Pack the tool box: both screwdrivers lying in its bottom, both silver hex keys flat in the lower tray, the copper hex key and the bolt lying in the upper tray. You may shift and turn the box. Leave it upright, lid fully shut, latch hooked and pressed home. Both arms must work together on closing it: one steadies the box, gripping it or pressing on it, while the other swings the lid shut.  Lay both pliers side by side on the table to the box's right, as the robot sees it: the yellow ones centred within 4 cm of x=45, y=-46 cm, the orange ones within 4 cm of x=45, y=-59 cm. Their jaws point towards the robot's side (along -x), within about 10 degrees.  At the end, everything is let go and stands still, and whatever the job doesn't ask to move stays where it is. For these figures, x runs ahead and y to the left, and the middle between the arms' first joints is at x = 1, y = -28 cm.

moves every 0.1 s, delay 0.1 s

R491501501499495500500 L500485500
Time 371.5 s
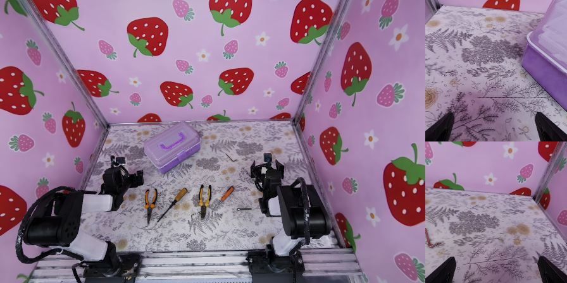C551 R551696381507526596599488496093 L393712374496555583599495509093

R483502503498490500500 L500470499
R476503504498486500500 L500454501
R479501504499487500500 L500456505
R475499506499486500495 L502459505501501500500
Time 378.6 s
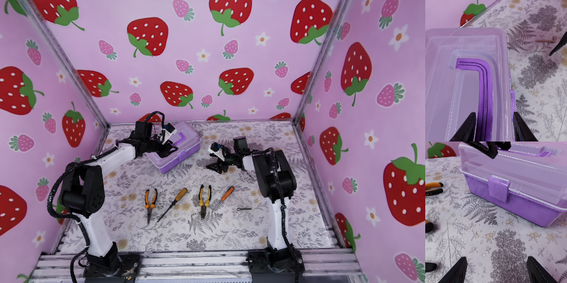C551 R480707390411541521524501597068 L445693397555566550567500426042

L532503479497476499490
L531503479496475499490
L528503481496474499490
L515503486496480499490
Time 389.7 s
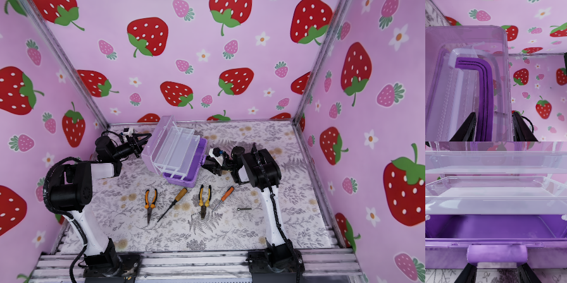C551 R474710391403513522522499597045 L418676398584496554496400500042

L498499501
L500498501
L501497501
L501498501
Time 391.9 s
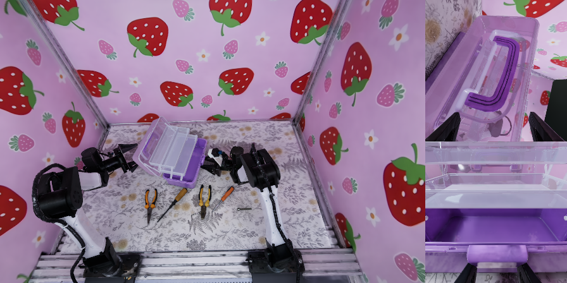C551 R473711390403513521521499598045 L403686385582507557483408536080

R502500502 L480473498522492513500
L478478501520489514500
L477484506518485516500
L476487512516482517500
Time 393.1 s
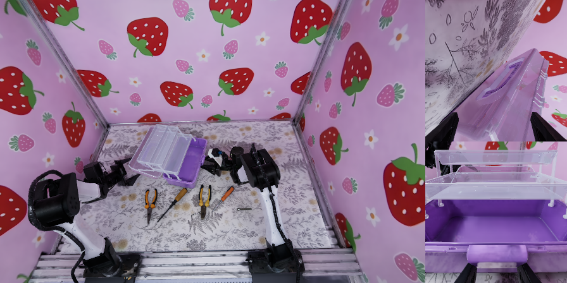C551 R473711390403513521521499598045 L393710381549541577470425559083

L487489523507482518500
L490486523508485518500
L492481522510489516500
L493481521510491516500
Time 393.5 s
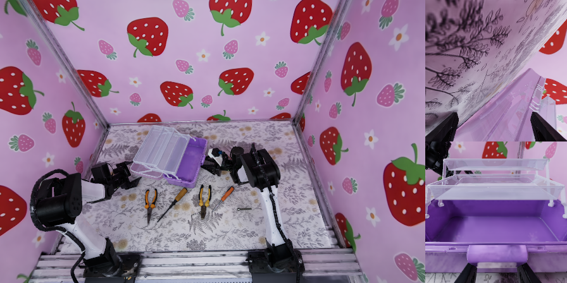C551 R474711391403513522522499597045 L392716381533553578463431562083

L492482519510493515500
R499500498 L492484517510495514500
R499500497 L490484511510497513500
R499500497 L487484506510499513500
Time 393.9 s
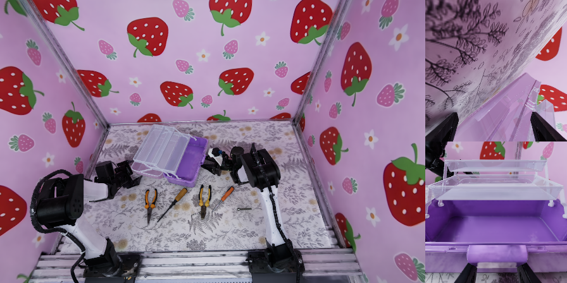C551 R474711391404513524524499597045 L392716382527554579461431561083

R499500497500499500522 L485484501510500513500
R499500497500499500522 L483485496510500513500
R509499494500499500520 L478479490510501513500
R517497491 L474474488510501513500
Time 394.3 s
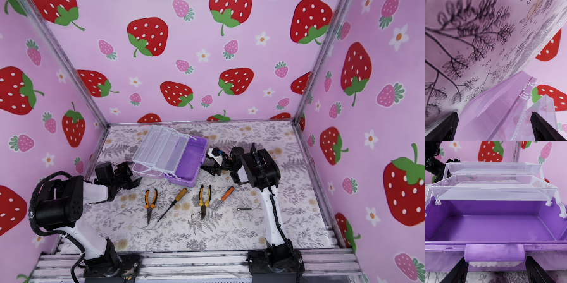C551 R474711392404514525525498597066 L392716379527555579460431561083

R517495491498497501500 L475473493510502514500
R521478492500497502500 L473459495512503514500
R522465491501496502500 L471443496514504515500
R514467489501495502500 L474444501517504515500
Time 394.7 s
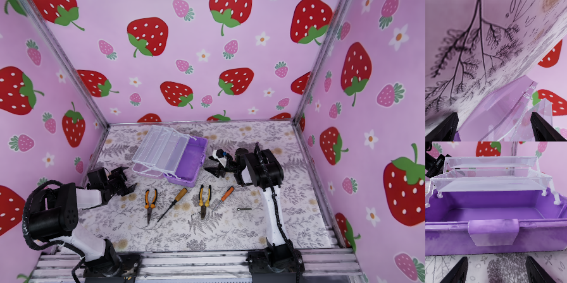C551 R481711390405515527527500596066 L386714370525560576457437564083

R507477492501495502500 L482451510518506516500
R500491491499495502500 L490465516517507516500
R499500491496495502500 L490468518517506516500
R498499491497495502500 L489465521519506516500
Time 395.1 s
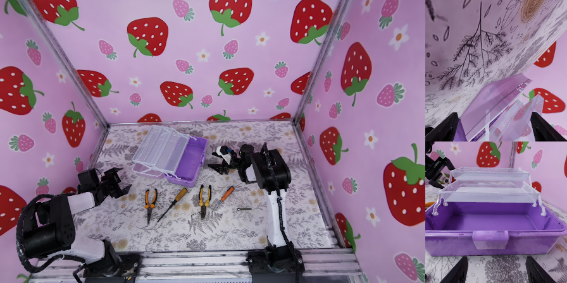C551 R484705390405514527527497596066 L384711367526560576457437565083

R498498492497495502500 L488463522519505517500
R498499494497496501500 L488464522519505516500
R499499496497498501500 L488465522518504514500
R499499498 L489469520516503512500
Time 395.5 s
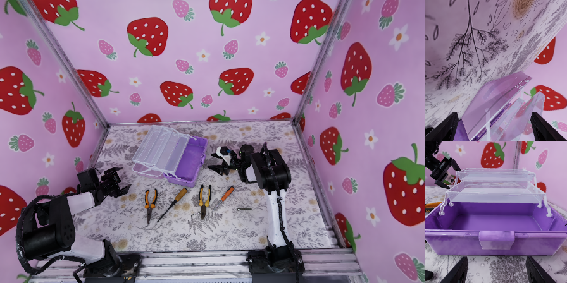C551 R483705388404513523523498597066 L384708369525557578463431563083

L491477515513502509500
L494485510509501506500
L496491507506500504500
L498495504503499502500
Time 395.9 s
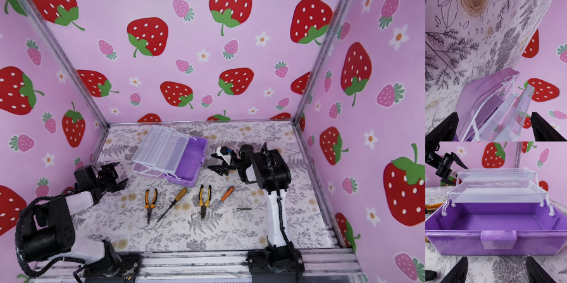C551 R483705388403513523523500597066 L382703372523551583470423556083

L499497502
hold
hold
hold
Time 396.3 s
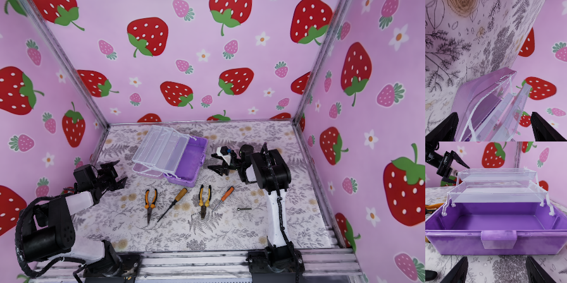C551 R483705388403513523523500597066 L381702373522550584471421554083

hold
hold
hold
hold
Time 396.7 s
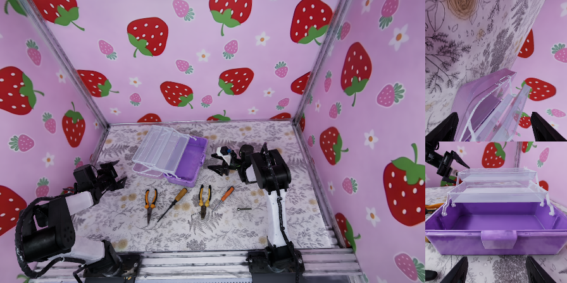C551 R483705388403513523523500597066 L381702373521550584471421554083

hold
hold
hold
hold
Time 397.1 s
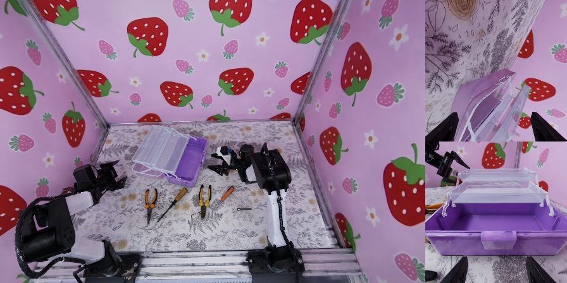C551 R483705388403513523523500597066 L381702373521550584470422554083

hold
R506501504497504494496 L507502493501506505500
R511502507493508488500 L514503486502512510500
R516504509489511484492 L520505480503517514500
R519509510486513481495 L527511474502521516500
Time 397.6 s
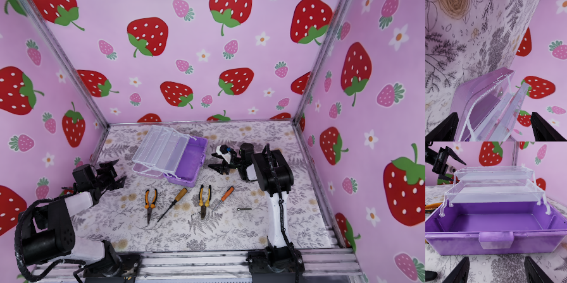C551 R484702390406520527528501596060 L382699372521548585478417552083

R522518511483515479493 L530516471500523517500
R522521512482515478495 L531517471500524518500
R523519511482515478492 L530516471500524518500
R523516511482515478495 L530517470500524518500
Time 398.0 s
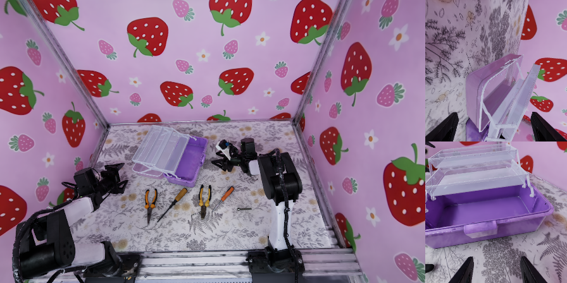C551 R490705394416541536542507591051 L389699366529550582503414551083

R524514510483515478493 L530518469500524518500
R524513509483515478495 L529518469500524518500
R524512507483514478493 L529518470500524518500
R524511506483514478495 L529518471500524518500
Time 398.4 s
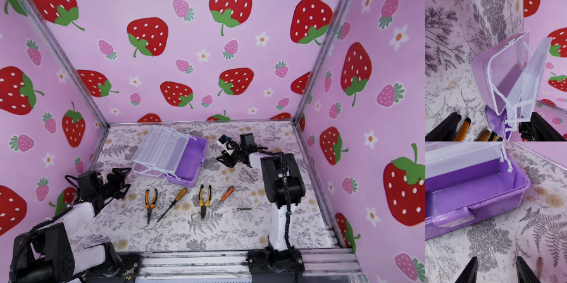C551 R497708398433562540557510581042 L396699360535553577529415545083

R522510505483514478493 L530519471500524518500
R521511503482514478495 L529520472499524518500
R521513502481514478493 L527521473499523519500
R523518501480515478495 L525521475499521519500
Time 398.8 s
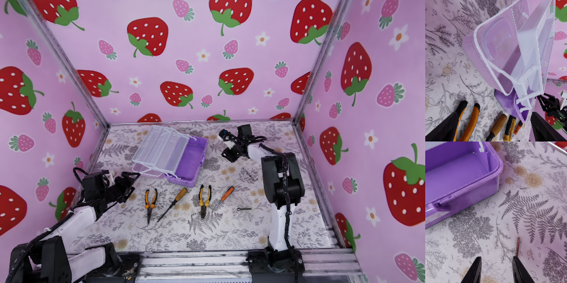C551 R503706403452578541569505572033 L406700355543556570551420532083

R524525499478515478493 L524520477500521520496
R525529496477516478495 L523520479500520520500
R519526493481512483500 L522520481500520520494
R512522490486507489500 L522518483501519521500
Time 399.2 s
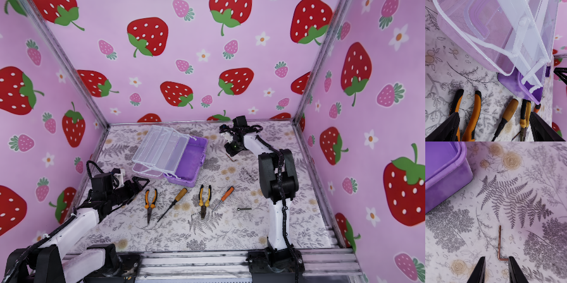C551 R510709406473590535579500561026 L415702350547562562570430517078

R507519489490504493500 L521515486502519521495
R503516492492502496500 L521512490503519521500
R500514496494501498500 L520508494504519521495
R498513497495500498500 L521508497504519521500
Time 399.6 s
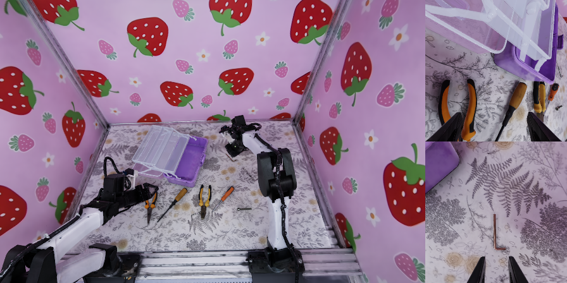C551 R512711404479593531581499559026 L424704346548569555583444499073

R498511498496500499500 L521510498504519521494
R498507498 L521511498503518521495
R499502500 L521511498504518521493
L521510499504518521500
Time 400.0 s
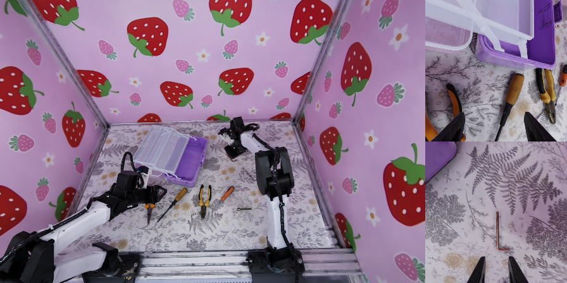C551 R512714403480594527581501559026 L434705346546575548589459479065

L521510500504518521494
L520511500504519521500
L511510500503513517500
L509511499502512516495
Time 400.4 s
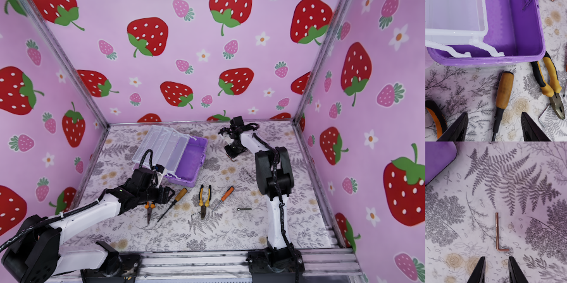C551 R512714404480594527581501559026 L443706346543579544588475460060

L508511498502511515495
L511510498501512515500
L506510498501509512500
L503509499500508511500
